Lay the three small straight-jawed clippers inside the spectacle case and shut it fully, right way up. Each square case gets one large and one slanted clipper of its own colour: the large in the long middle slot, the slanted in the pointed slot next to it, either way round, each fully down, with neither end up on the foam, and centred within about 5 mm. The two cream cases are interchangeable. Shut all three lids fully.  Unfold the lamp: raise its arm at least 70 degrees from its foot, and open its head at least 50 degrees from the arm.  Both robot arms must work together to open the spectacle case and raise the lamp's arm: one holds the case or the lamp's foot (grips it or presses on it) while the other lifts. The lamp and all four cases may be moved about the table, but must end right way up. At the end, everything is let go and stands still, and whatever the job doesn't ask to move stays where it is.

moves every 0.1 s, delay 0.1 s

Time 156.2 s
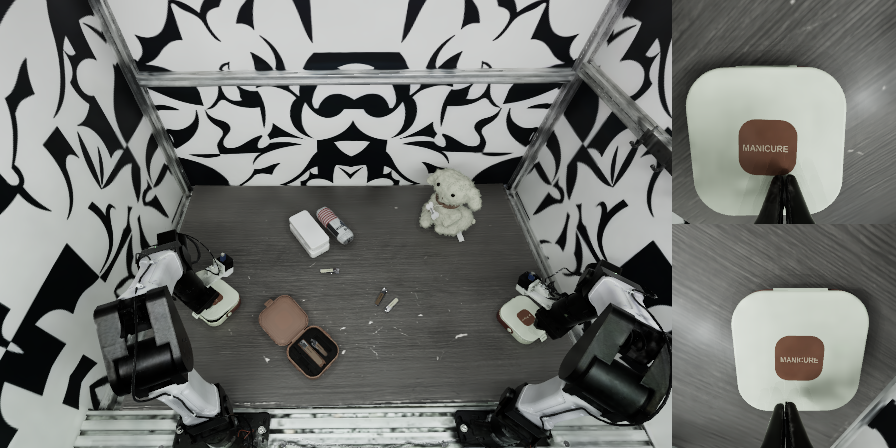C552 R627711334492598516585499552000 L418712348508599509579499439000

L500507495502501497500
L501506496501501497500
L502508495
L502509494
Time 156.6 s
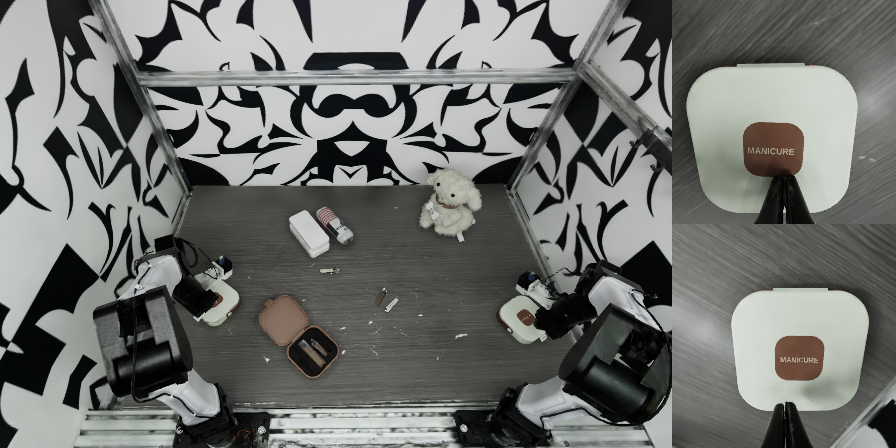C552 R627711334492598516585499552000 L418714348509599511579500438000

L502510493500501497500
L502508493499500497500
L503507493498500497500
L503507493
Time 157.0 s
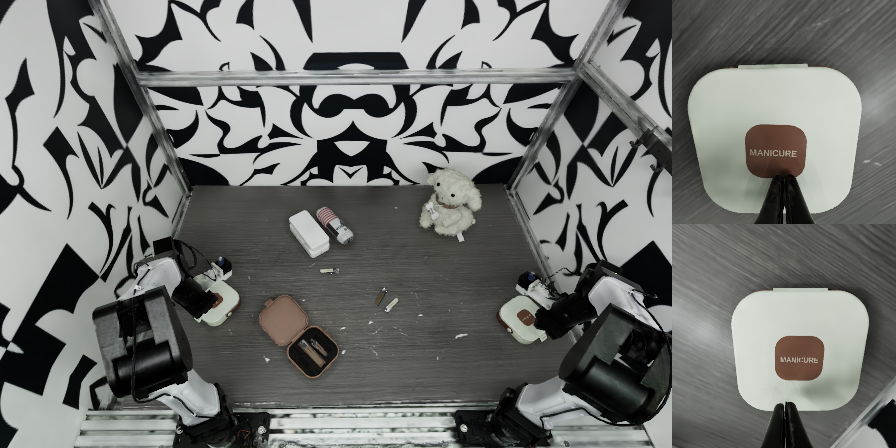C552 R627711334492598516585499552000 L417715348510599513579500438000

L503507493
L503507493
L503507493498501498500
L503507493
L503507493
L503507493497500499500
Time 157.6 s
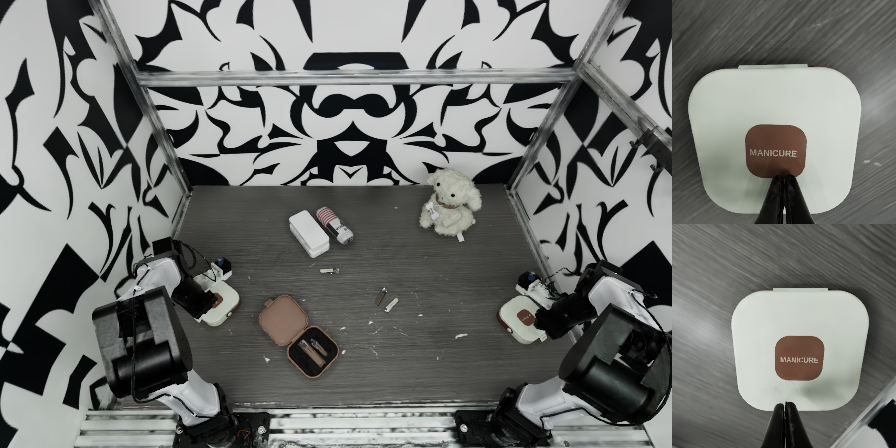C552 R627711334492598516585499552000 L417715348510599513579500438000

L503507493497500499500
L503507493497500499500
L503507493497500499500
L503507493497500499500
L503495493497500499500
L503483493497500499500
L508472495496497497500
L512462498495494497500
L520467502493487495500
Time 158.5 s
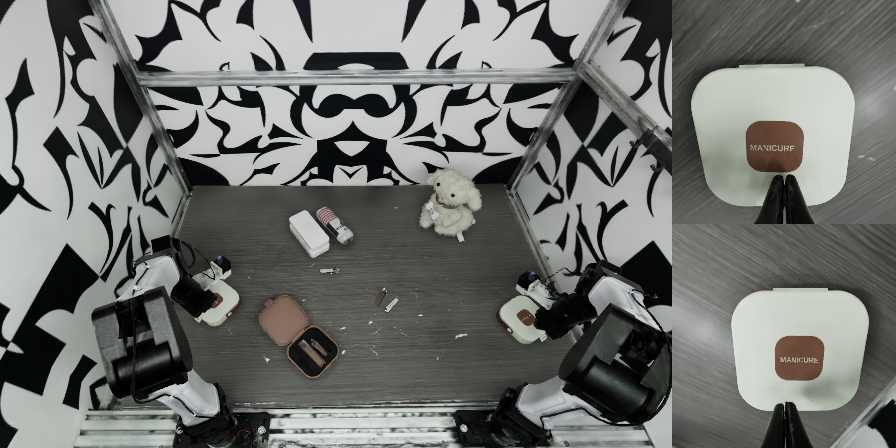C552 R627711334492598516585499552000 L417710349511599512580499439000

L528477501490481493500
L533488498487476491500
L533495498486473489500
L533498499485471489500
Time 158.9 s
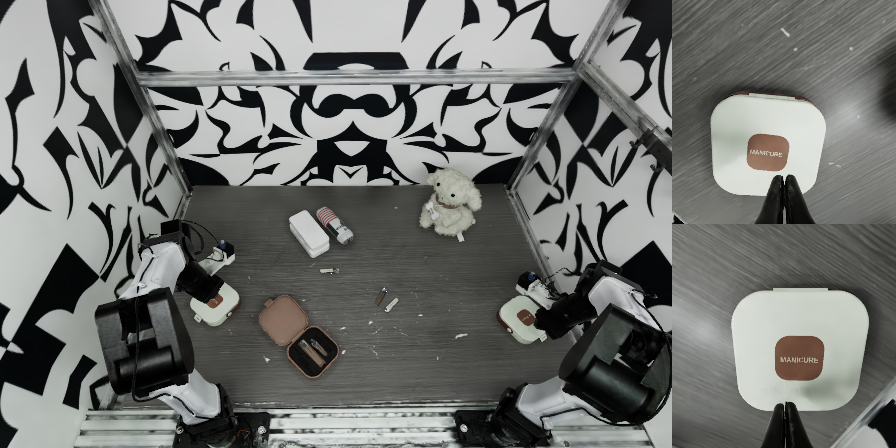C552 R627711334492598516585499552000 L425705352514599509588491453000

L533497500485471490500
L534495501485470491500
L534494501484470492500
L534495499483470493500
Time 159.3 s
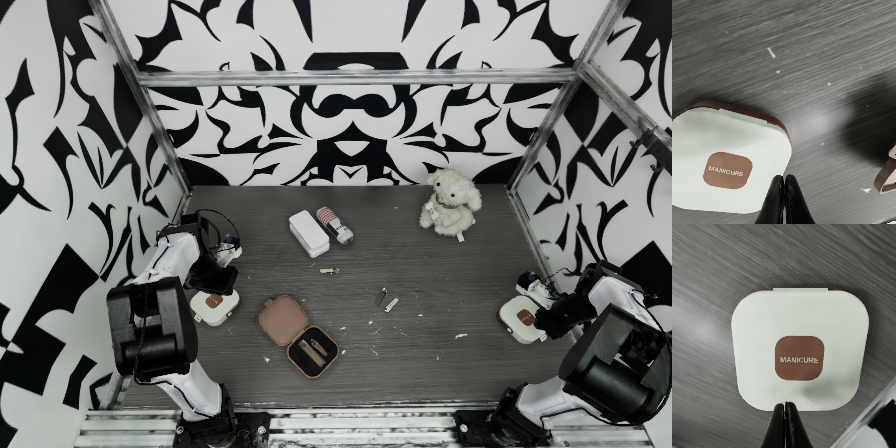C552 R627711334492598516585499552000 L435706355521598502596480478000

L534495497482471495500
L534495495482471496500
L533494494481471496500
L533495493481470497514
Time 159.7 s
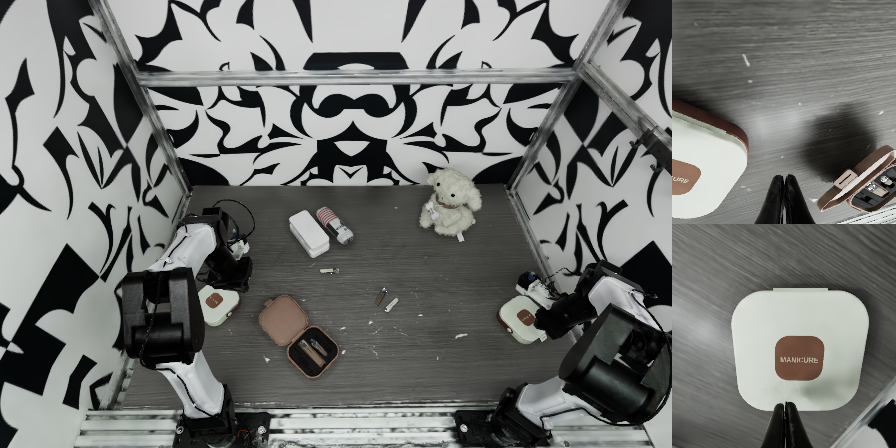C552 R627711334492598516585499552000 L445706357525597495597475505000

L532495493480470498506
L533495491480471500505
L533495490479472501500
L532495488479472502506
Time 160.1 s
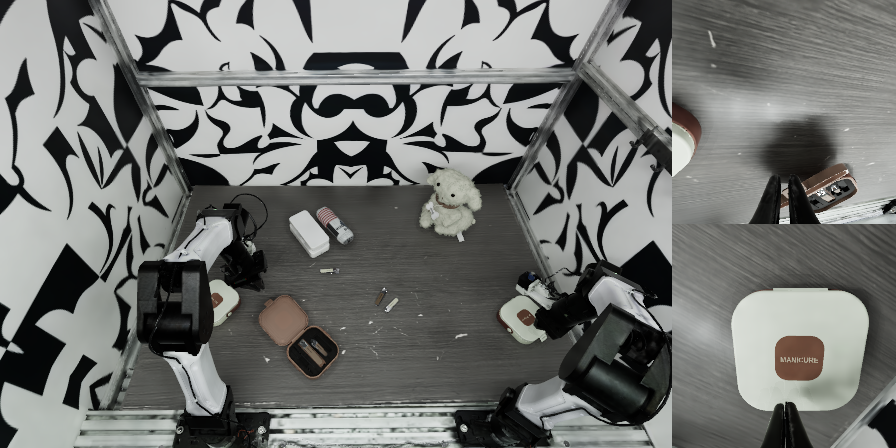C552 R627711334492598516585499552000 L456706358529595488591477535007

L532495486478472503505
L529495485479473503507
L526494485480475504505
L521494486482478504500
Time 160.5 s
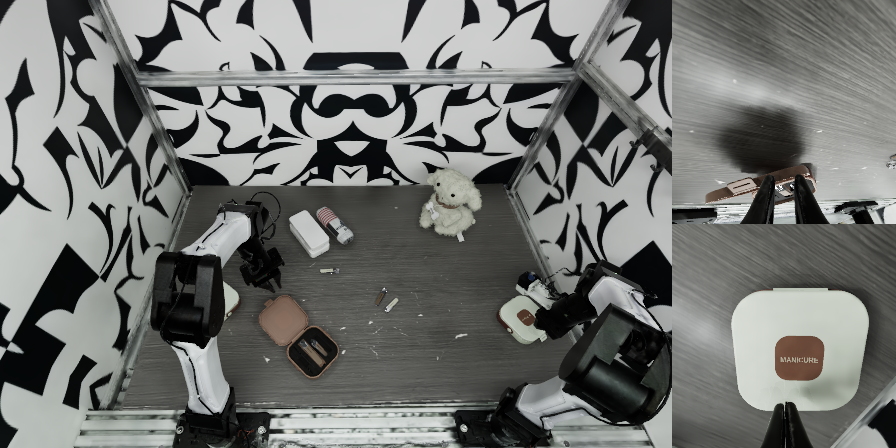C552 R627711334492598516585499552000 L465706357531593482582484555014

L515497487484483504500
L511501487486487503500
L508503487488490503500
L507503487489492502500
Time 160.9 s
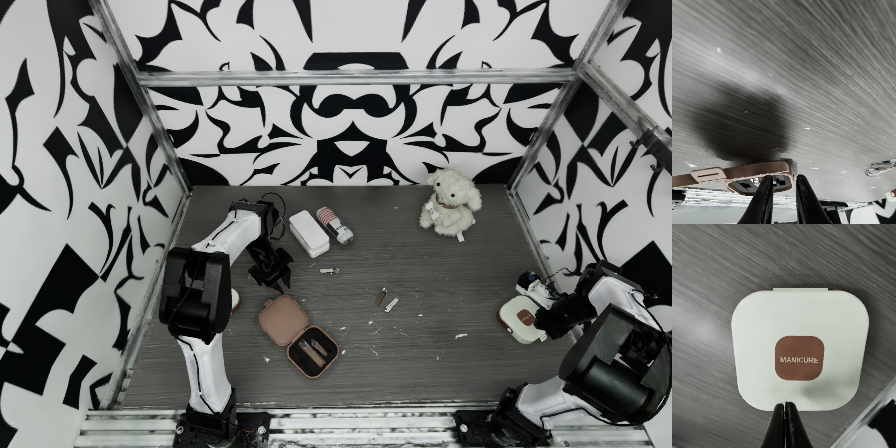C552 R627711334492598516585499552000 L469707357532592478574490566014

L507503488490493502500
L507504489491493502500
L506504489491494502500
L504502490492496502500
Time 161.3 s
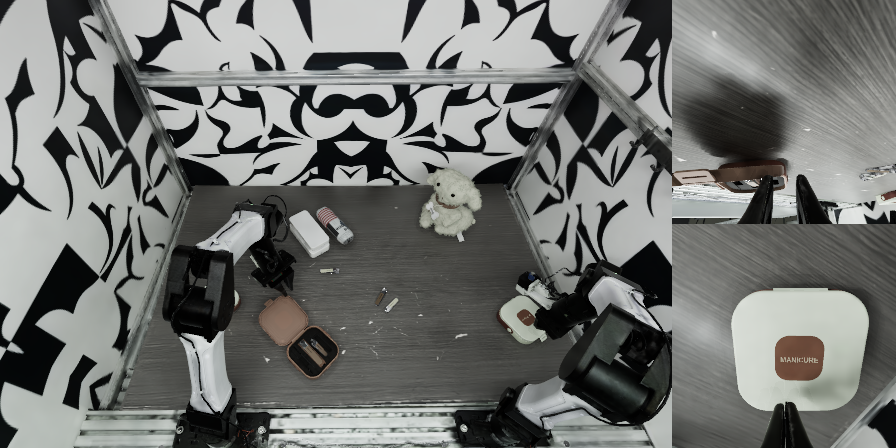C552 R627711334492598516585499552000 L471708356533591476570493571014

L502501489493497502500
L501500490494498502500
L501499490494499502500
L501499489494499502500
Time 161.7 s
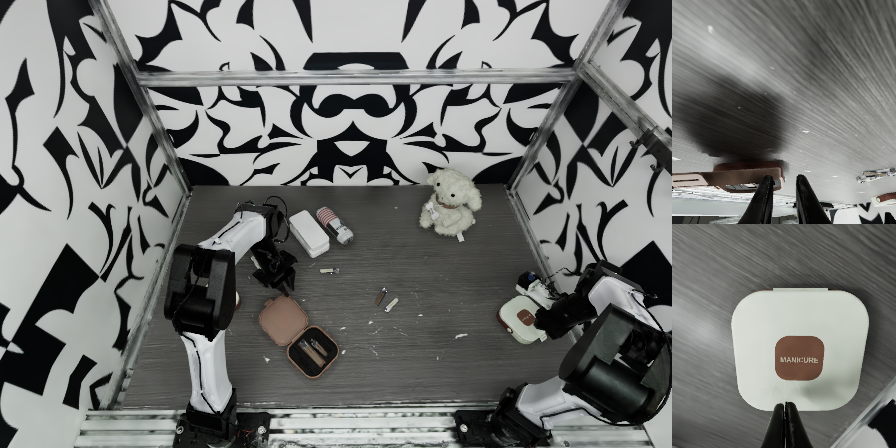C552 R627711334492598516585499552000 L471709356533591476569494572014

L500499489494499502500
L499498491495499501500
L499499494496500501500
L499499497
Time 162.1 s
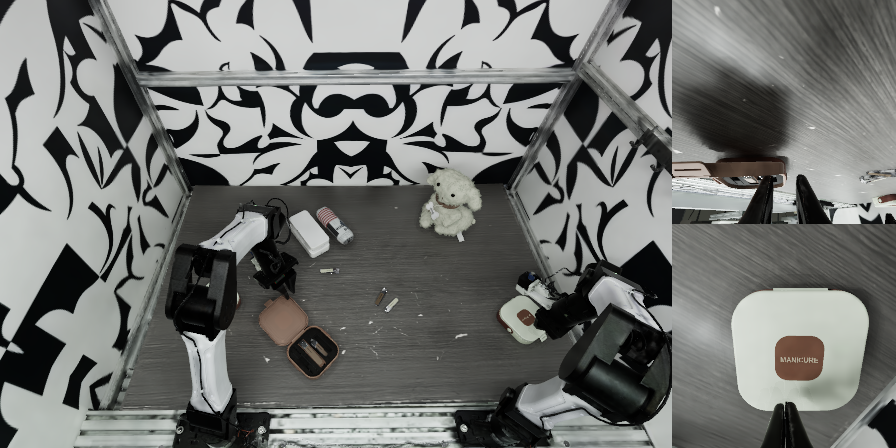C552 R627711334492598516585499552000 L471709353532590471569499573014

hold
L500498502
L500498502
L500499502
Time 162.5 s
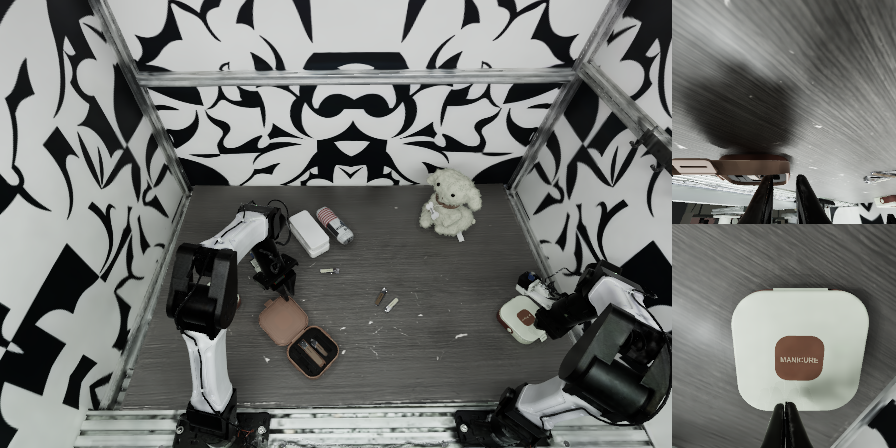C552 R627711334492598516585499552000 L471708353532590471569500573014

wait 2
L500498502
L500497502501500500500
L501500501
L502503498
L502505497
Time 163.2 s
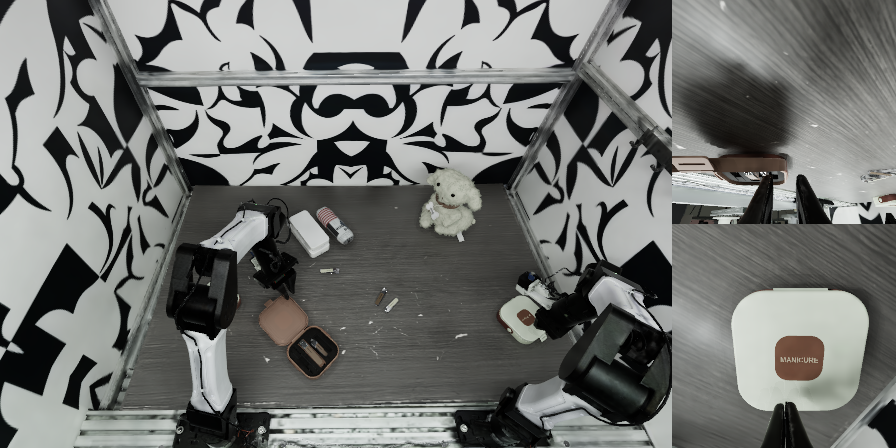C552 R627711334492598516585499552000 L472708354532590471569499572014

L502505498
L501505498
L500504499
L500504499
L500504499
L500504499
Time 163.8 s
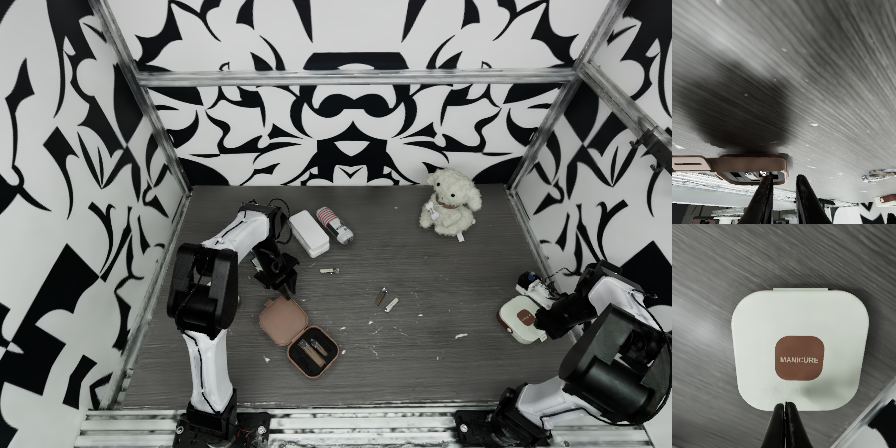C552 R627711334492598516585499552000 L472709353531590471569499572014

L500504499
L500502500
hold
hold
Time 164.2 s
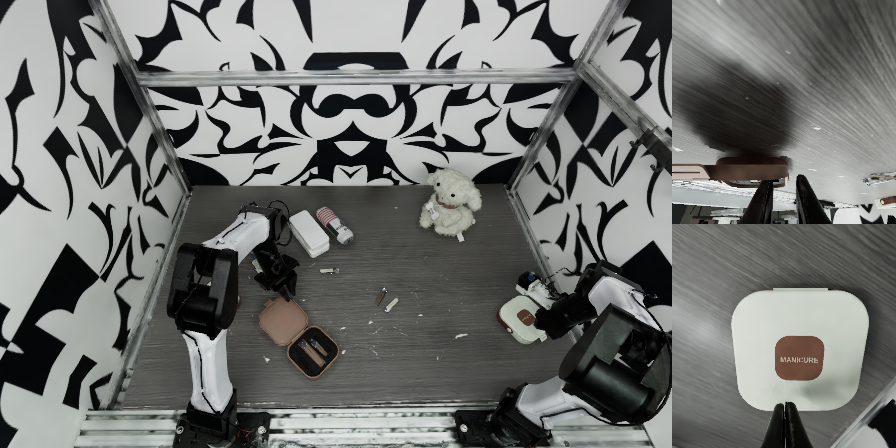C552 R627711334492598516585499552000 L472709353531590471569499573014

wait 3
L500502500
L500504500
L500504500
L500503501
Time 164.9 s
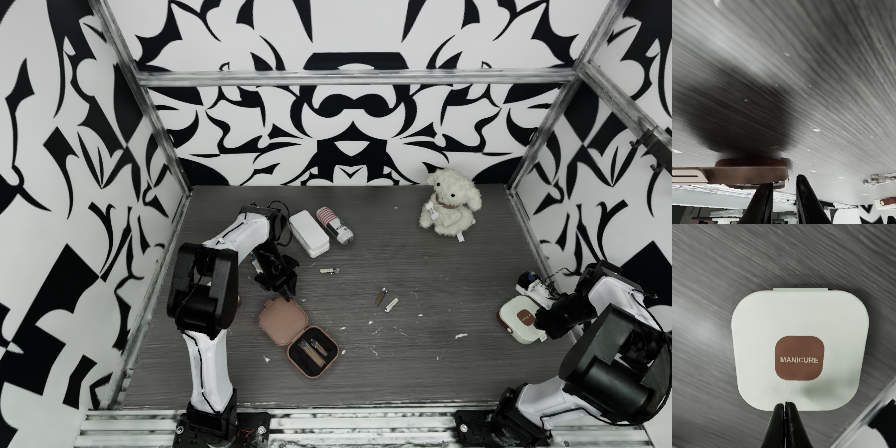C552 R627711334492598516585499552000 L472710353532590471569499573014

L500501501500500500486
L500501501500500500486
hold
hold
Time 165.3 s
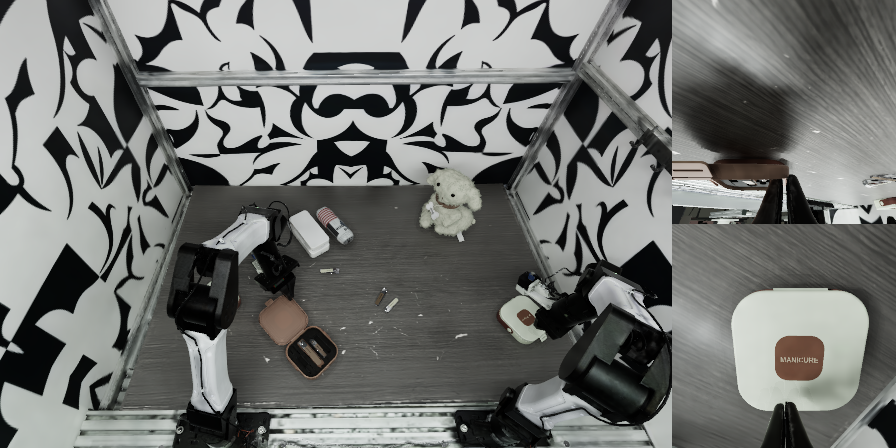C552 R627711334492598516585499552000 L472710353532590472569499573000

hold
hold
hold
L500500500
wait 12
L500499500500500500518
L500499500500500500518
L500499500500500500513
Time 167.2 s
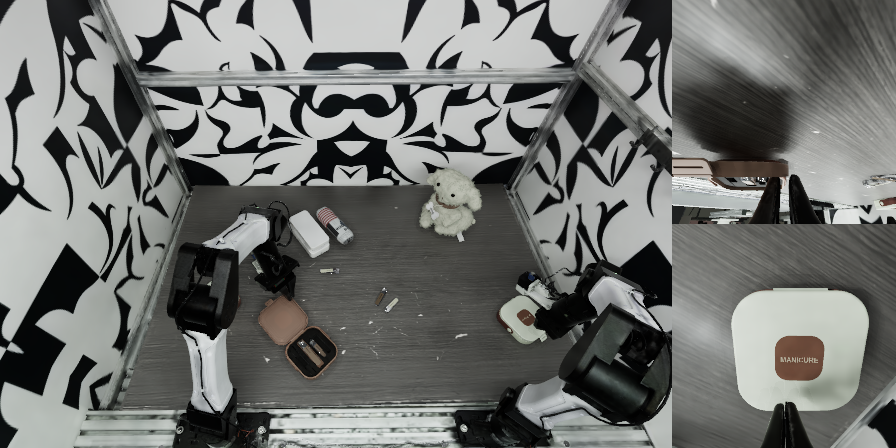C552 R627711334492598516585499552000 L472710353532590471569499573017

hold
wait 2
L497491501
L494483503
L495478503504499504500
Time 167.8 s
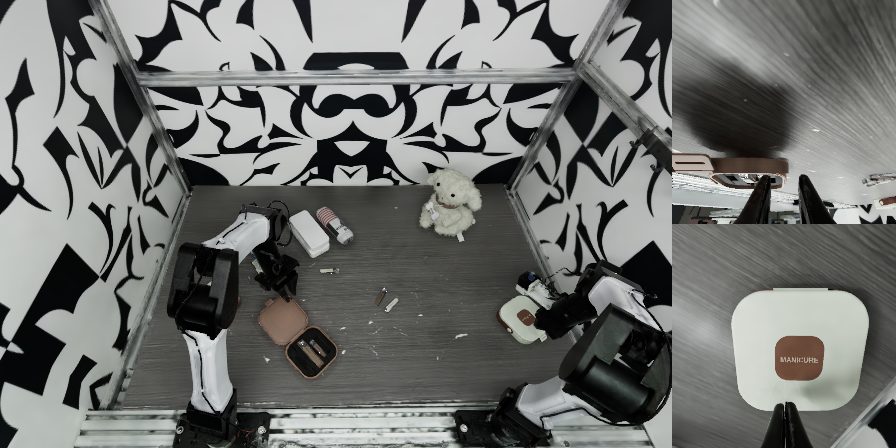C552 R627711334492598516585499552000 L472708354531591472569499573018

L497478500508500509500
L497487496511500512500
L499491497514499513500
L497497498512498510500
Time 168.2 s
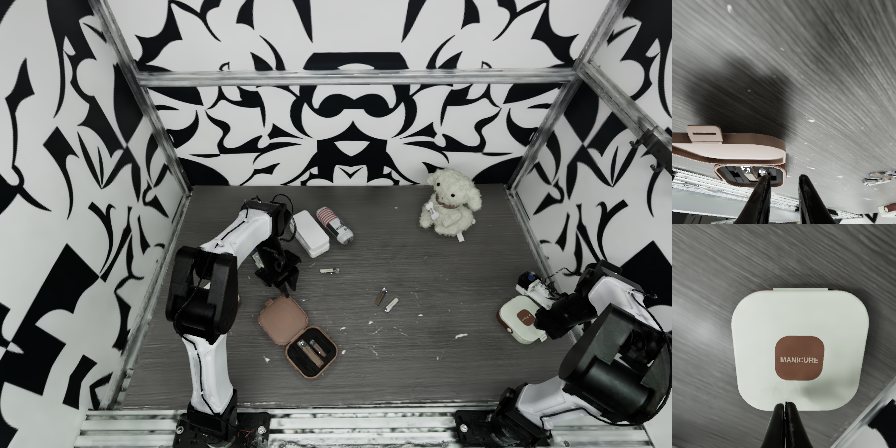C552 R627711334492598516585499552000 L473705352522595477571500571018

L495500504509497507500
L495500508507496504500
L496498507506497502500
L497498505505498501500
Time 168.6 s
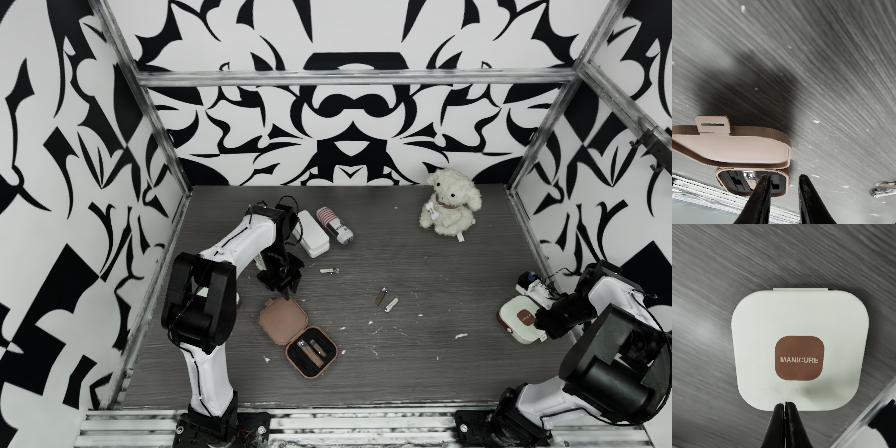C552 R627711334492598516585499552000 L472705353518597481570501572018

L498497504505498500500
L499497503504499500500
L499496503503499500500
L499498502
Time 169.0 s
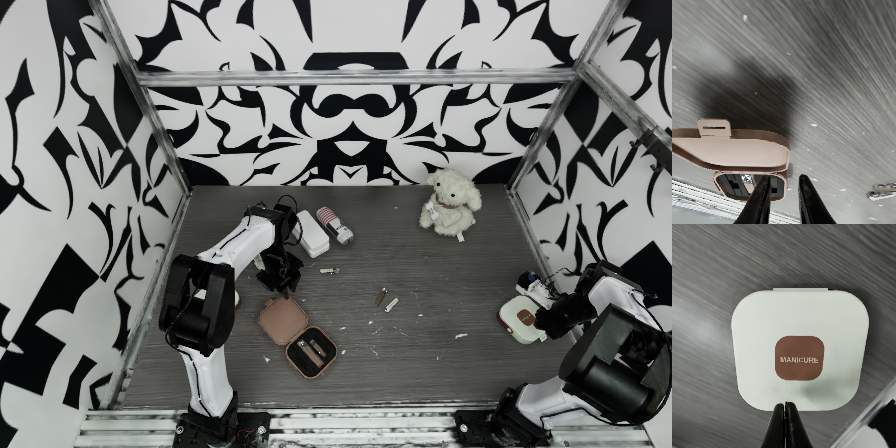C552 R627711334492598516585499552000 L472705353518597484569499572018

hold
hold
hold
hold
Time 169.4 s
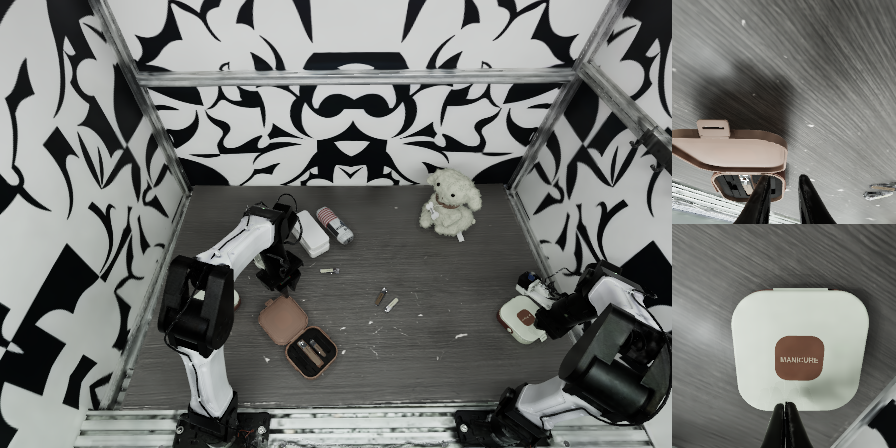C552 R627711334492598516585499552000 L472705354518597485569499573018

L503505497500501500500
L505510496500502500500
L506512495
L508511497500503499500
L507507499
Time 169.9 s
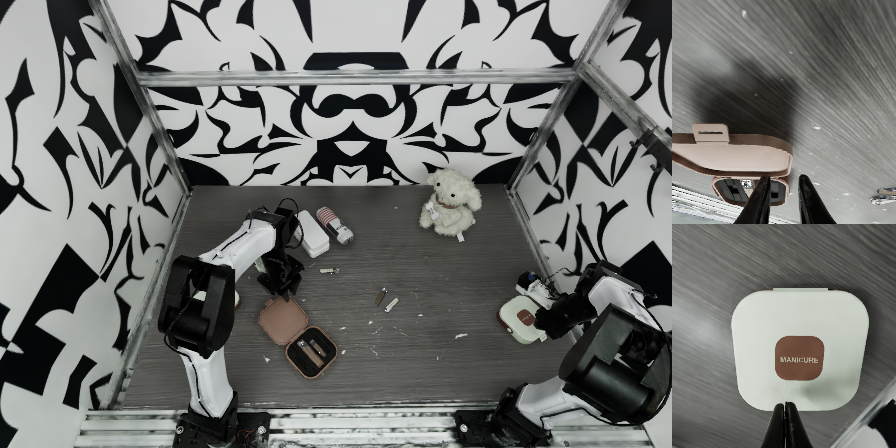C552 R627711334492598516585499552000 L472708352517597484570500572018

L506507500
L505509500
L505511498
L505511498
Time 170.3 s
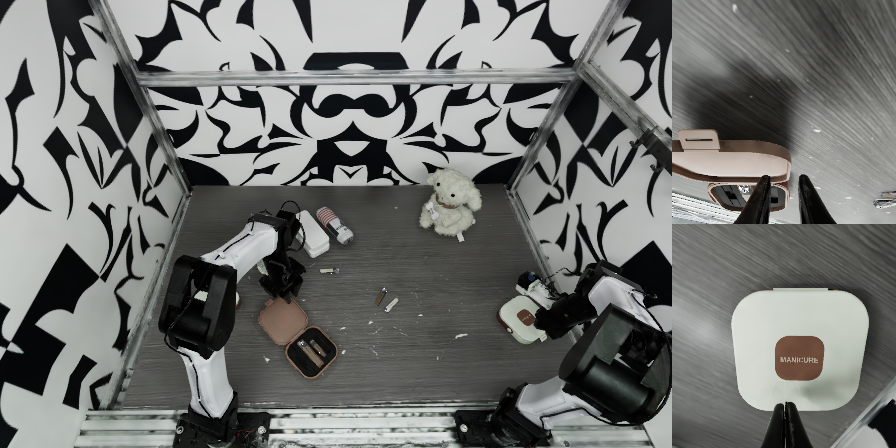C552 R627711334492598516585499552000 L473710352517597485570499571018

L505509499
L505506500
L504504500
L504504499
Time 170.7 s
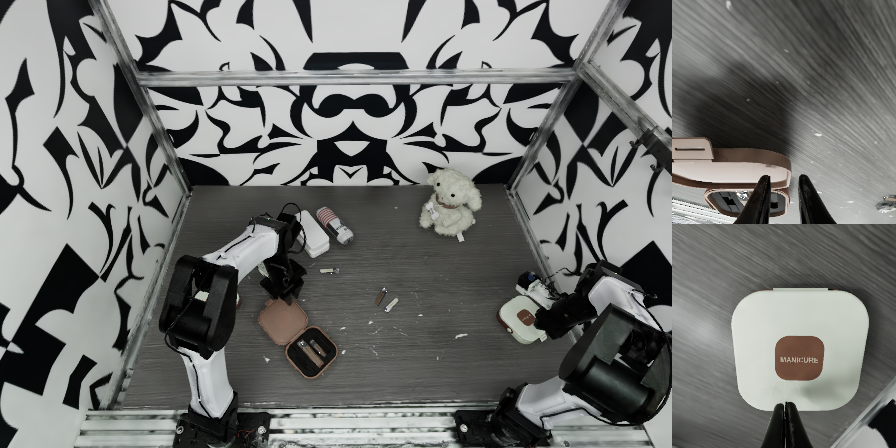C552 R627711334492598516585499552000 L473711352517597485570498571018

L504504499
L504504498
L503504498
L502504499
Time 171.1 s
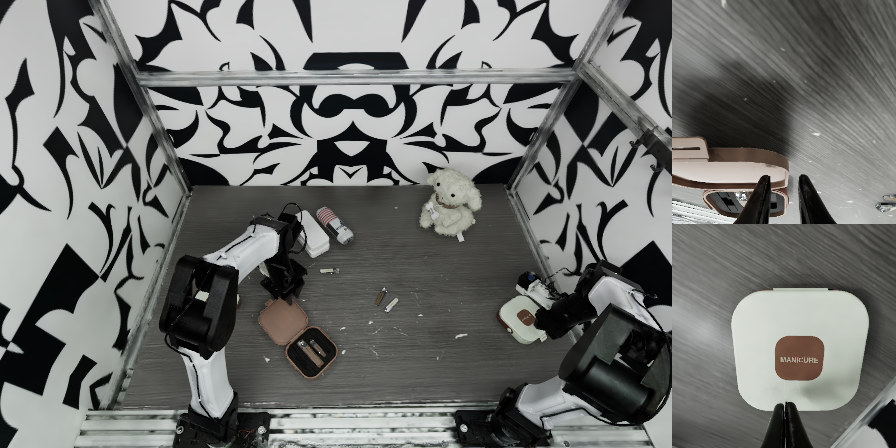C552 R627711334492598516585499552000 L474711352517597486571498571018

L500504499
L500504499
L500503499
L500502500
hold
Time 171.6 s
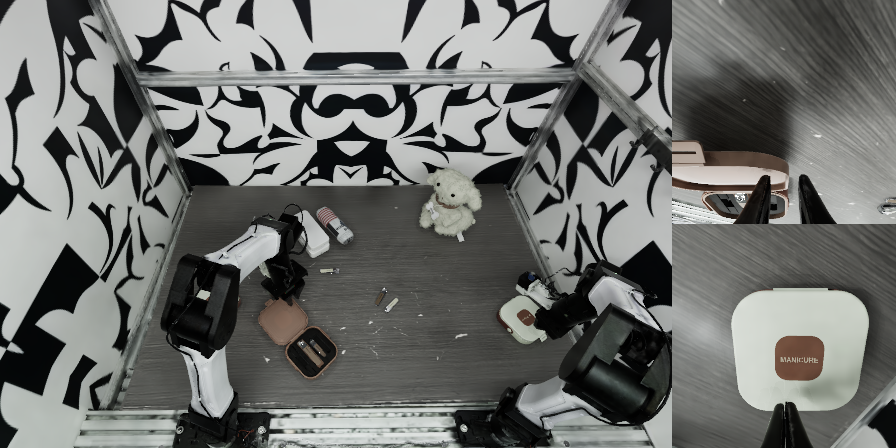C552 R627711334492598516585499552000 L474712351517597484571499571018

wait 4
L500502500
L500505501499500501500
L500506501
L500505500
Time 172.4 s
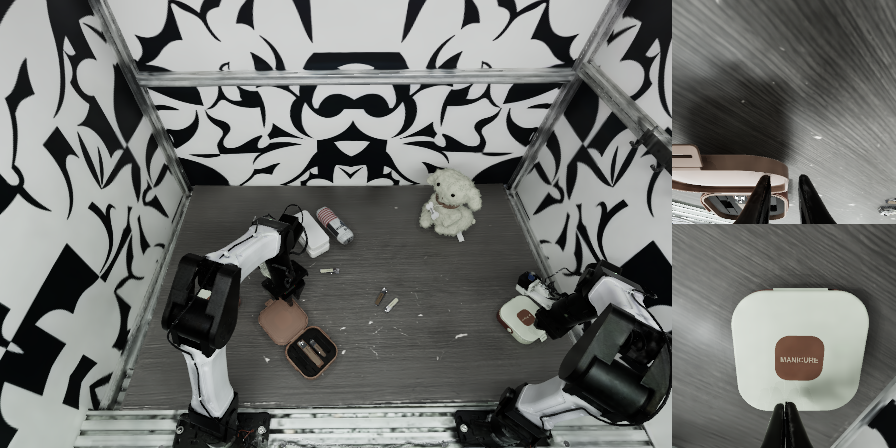C552 R627711334492598516585499552000 L474713351517597483571500571018

hold
L500499501501500500483
L500499501501500500483
L500499501501500500495
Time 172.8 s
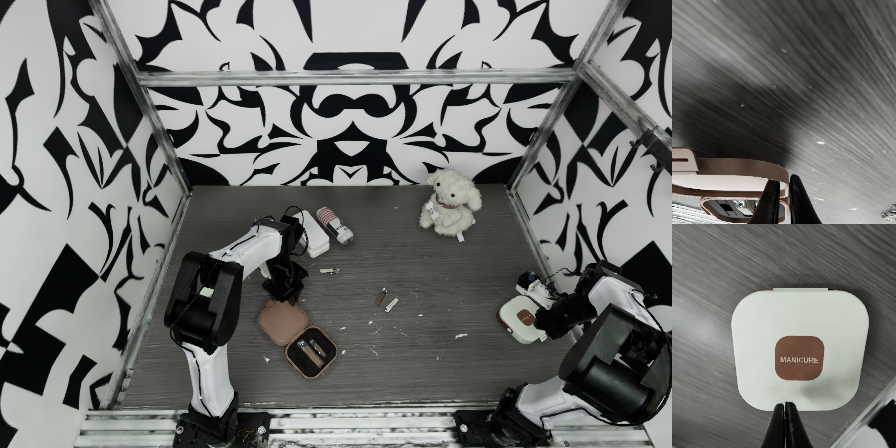C552 R627711334492598516585499552000 L474714352517597483571500571002

hold
hold
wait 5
L501494498506500505499
L503489496512501510499
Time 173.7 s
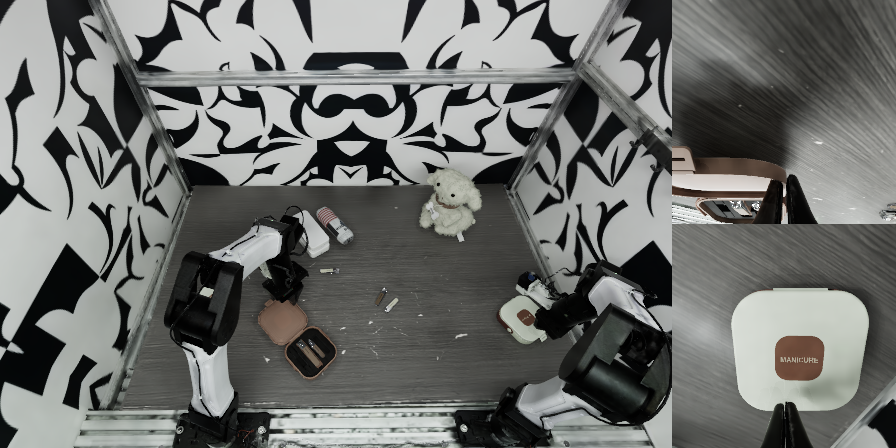C552 R627711334492598516585499552000 L474714351517597484571500571002

L503486495517500516499
L502483498520499519499
L499483502521497520499
L497483504522496520499
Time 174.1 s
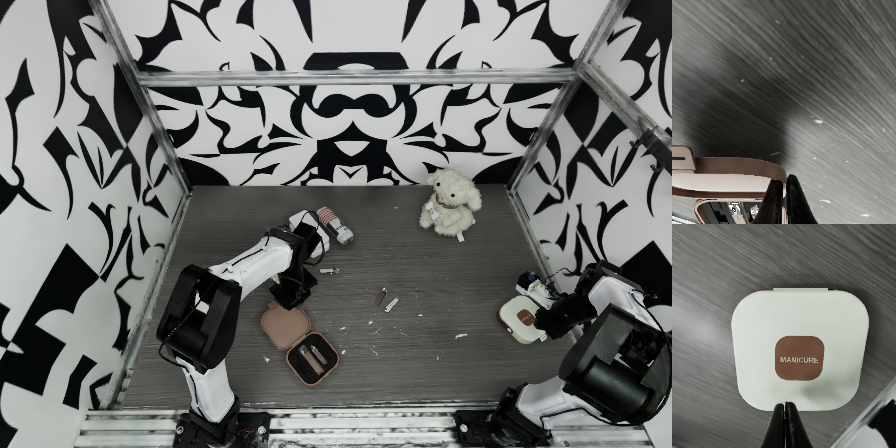C552 R627711334492598516585499552000 L478710347501600499574500567002

L496484503523495520499
L496485503523495520499
L497486502523495520499
L498487501523495521499
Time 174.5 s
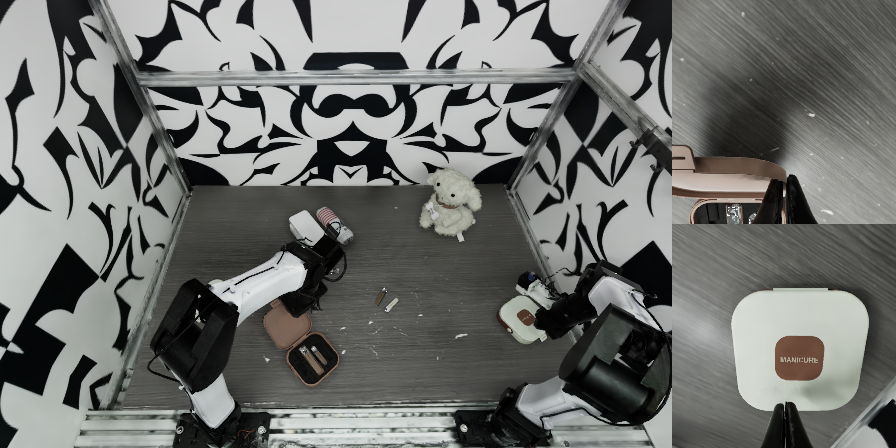C552 R627711334492598516585499552000 L481706345481596522575500566002

L498488500523494521499
L498489500524494520499
L495492502517494515499
L492494502516495516499
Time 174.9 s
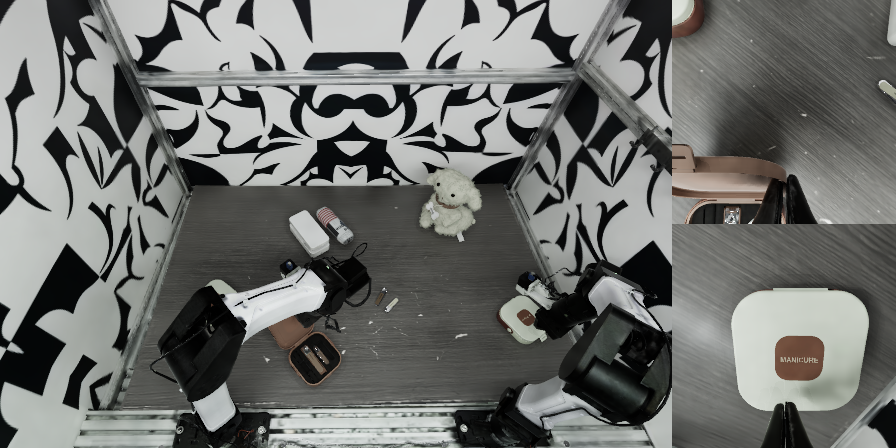C552 R627711334492598516585499552000 L484703343467586539574498567002

L493495502515495515499
L494495501515496516499
L496495500514497516499
L496496500514497516499
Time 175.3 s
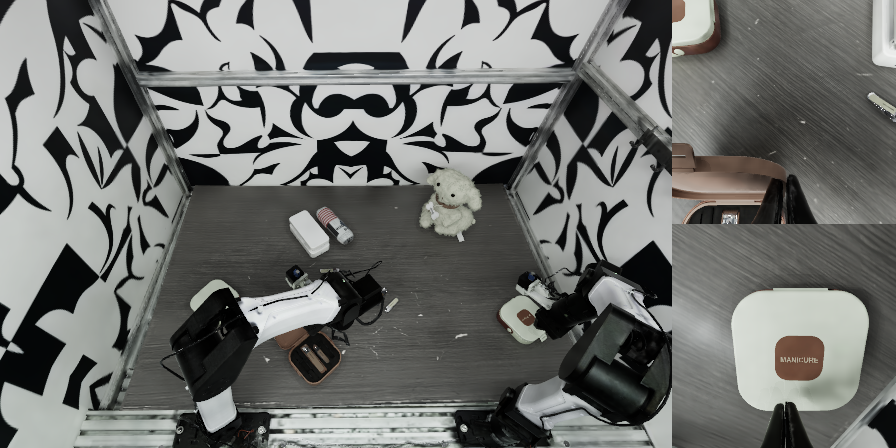C552 R627711334492598516585499552000 L485702342459578548574498568002

L496497500514497516499
L495498500512497514499
L494499502508497510499
L493500503504497507499
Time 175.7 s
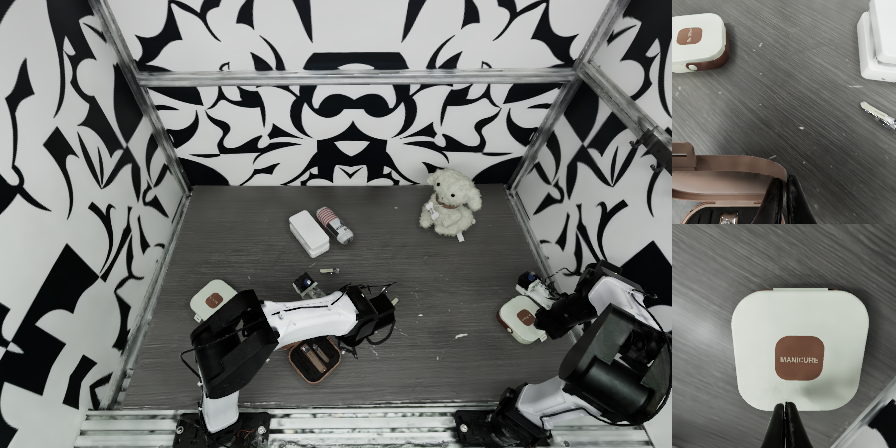C552 R627711334492598516585499552000 L486701340451567556574498567002

L493501504502497505499
L494501503501498505499
L495501503501498504499
L495501503500498504499
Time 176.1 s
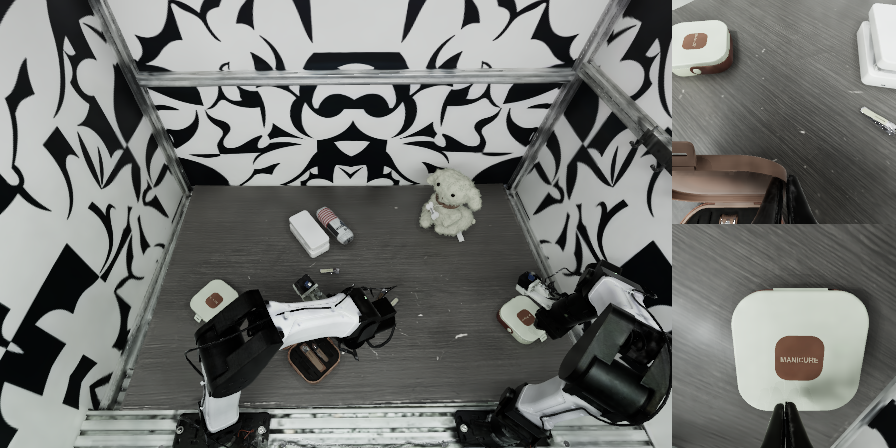C552 R627711334492598516585499552000 L485701340449565556573497569002

L495501503500499504499
L496501502
L496501501
L498501500
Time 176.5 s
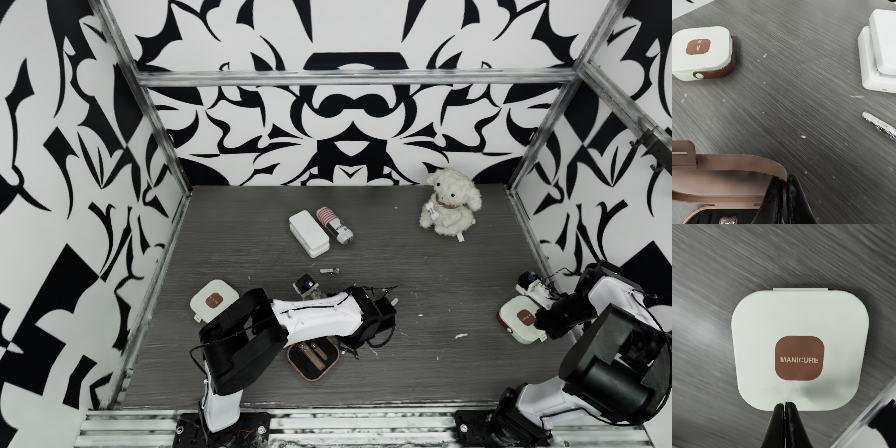C552 R627711334492598516585499552000 L484701341447563557572499569002

hold
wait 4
L499501499499500500515
L499501499499500500515
L500500499499500499511
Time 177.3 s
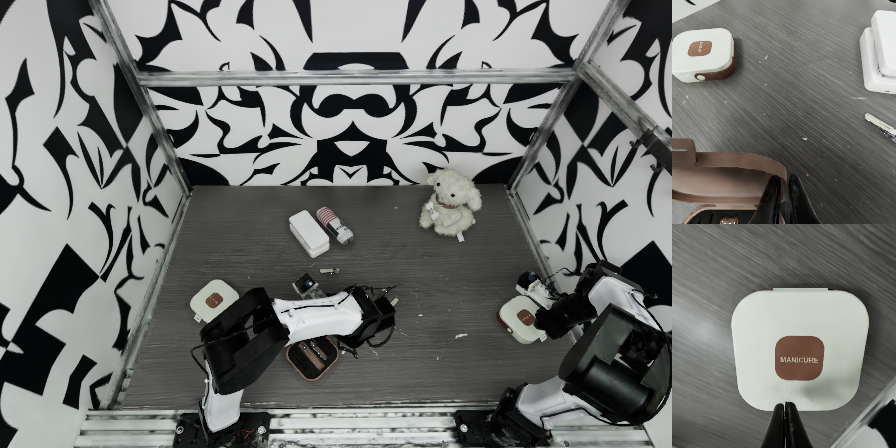C552 R627711334492598516585499552000 L484702341446563555572500570015

L501498499
L501497499
L501497500
L503487498499501497500
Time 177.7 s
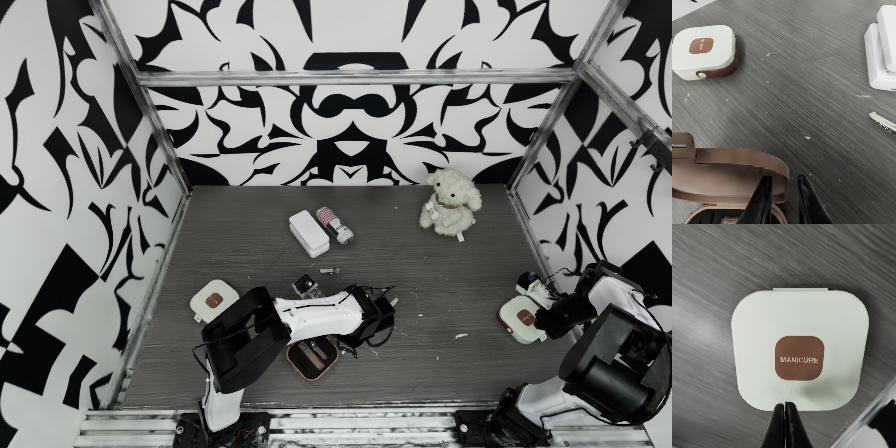C552 R627711334492598516585499552000 L484702341446564555572501570016

L505477496497501495500
L504472497492500490500
L504470500488500484500
L501474501484500482500
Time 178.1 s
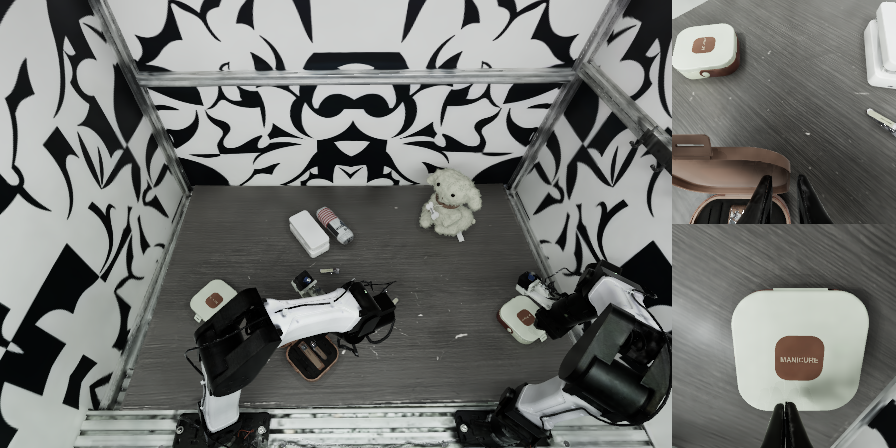C552 R627711334492598516585499552000 L484697341450571550571500570016

L500478501481501481500
L501483500480503481500
L501485500479504480500
L496489501480505479495
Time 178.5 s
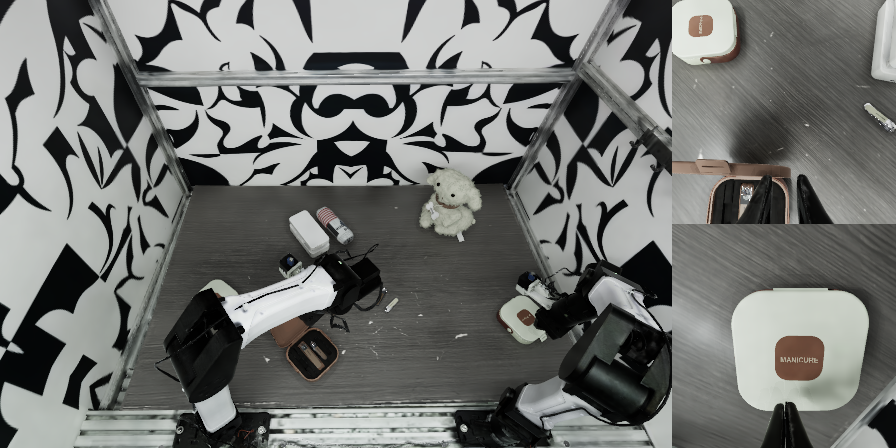C552 R627711334492598516585499552000 L481691342465588532569501572015

L493491503480505478495
L490493504481505477494
L490493506482505476500
L491495507483506476492
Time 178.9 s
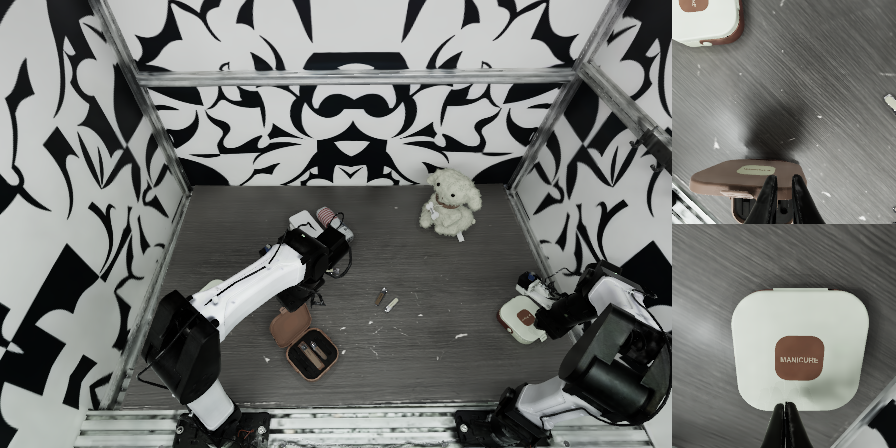C552 R627711334492598516585499552000 L474691344480597513568504573006

L492497508484506476494
L500507506490507481500
L507519504495507487500
L514526501498506492500
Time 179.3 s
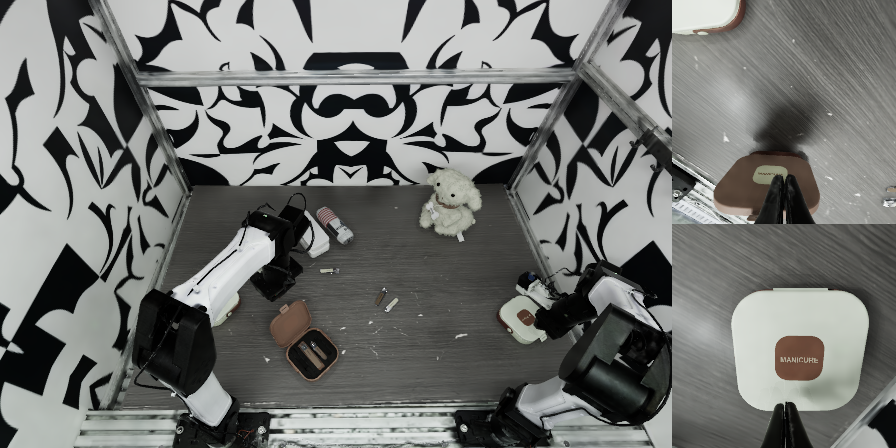C552 R627711334492598516585499552000 L468692345497600499570503572000

L516528501501505494500
L520515502503503495500
L524503499505502496500
L526494497505501496500
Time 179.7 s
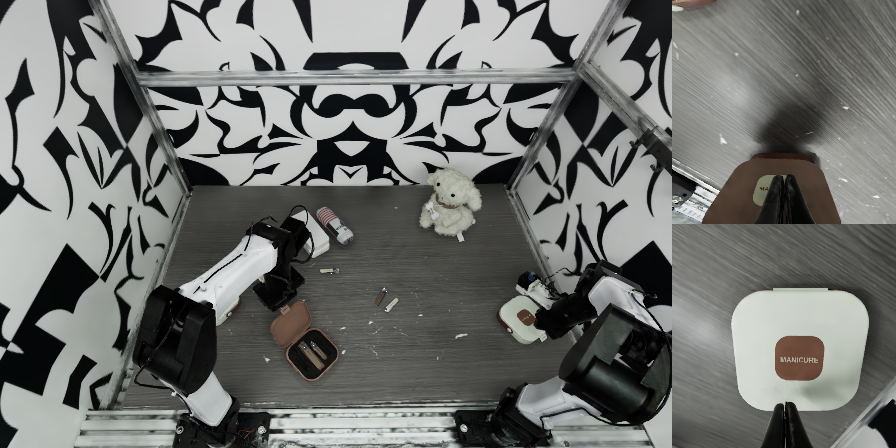C552 R627711334492598516585499552000 L472699341499600495574504567000

L525491493505499496500
L523489491504498496500
L522487489504497496500
L521488486504497497500
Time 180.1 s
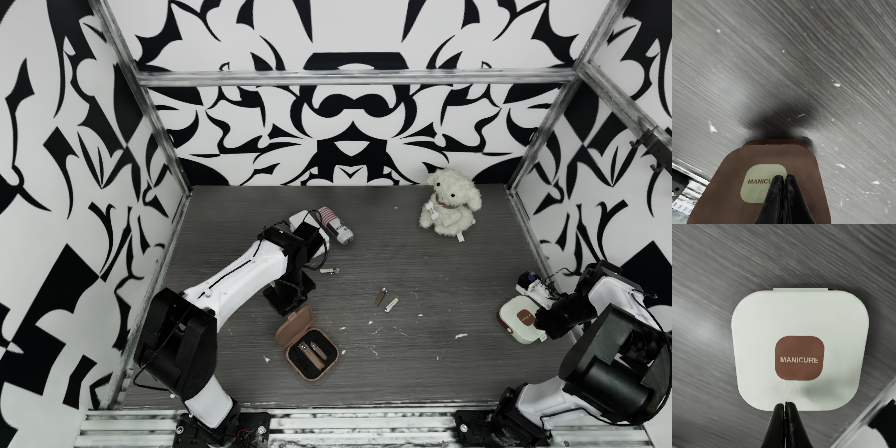C552 R627711334492598516585499552000 L477697338500600497575502566000

L521489485503496498500
L521492484504496499500
L519495485504496499500
L523502481506496501500
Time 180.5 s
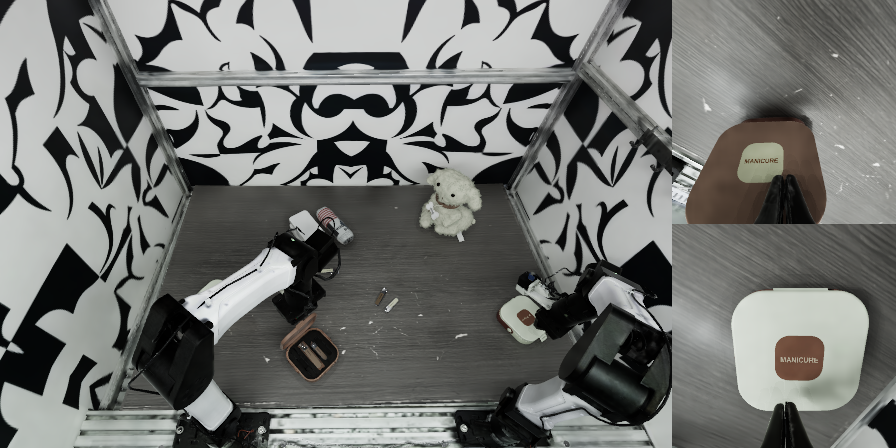C552 R627711334492598516585499552000 L484696331499600498575502566000

L525507477508496502500
L520506485507496501500
L519511488508494500500
L520516491510493500500
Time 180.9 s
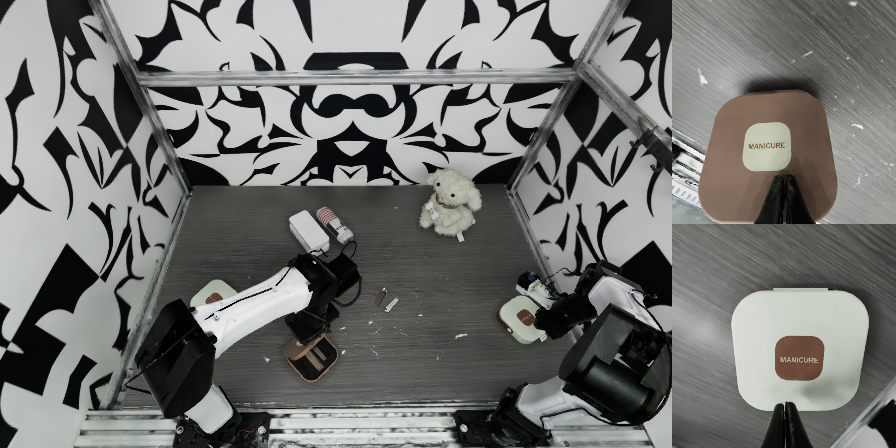C552 R627711334492598516585499552000 L488699323495600499576505565000

L518514492509495500500
L518517494509496499500
L516519499509495498500
L513523498509495499500
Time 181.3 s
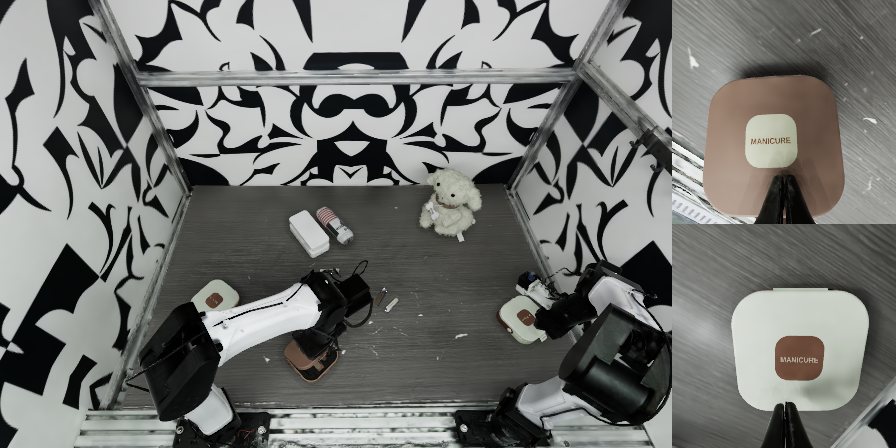C552 R627711334492598516585499552000 L491705318492600504575504566000

L514518499508497499500
L513516503507496499500
L512514505506496498500
L510514504506497498500
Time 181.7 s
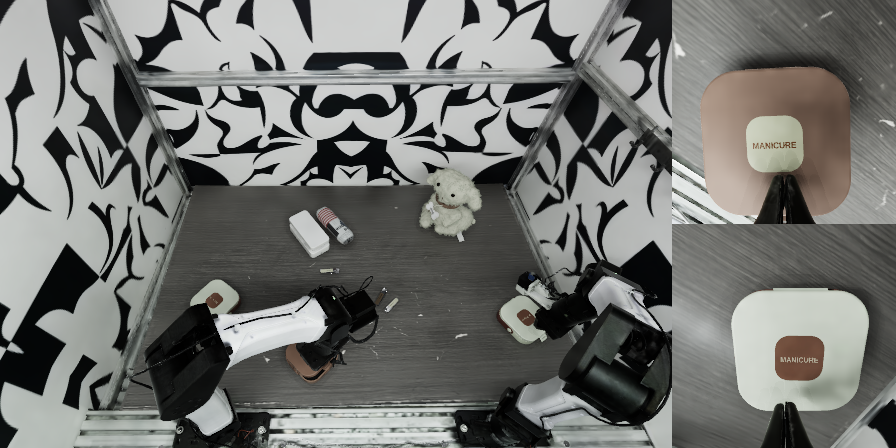C552 R627711334492598516585499552000 L493710316490599507574503567000

L509513504505498498500
L509511504505498498500
L509511504505498498500
L508511504505498499500
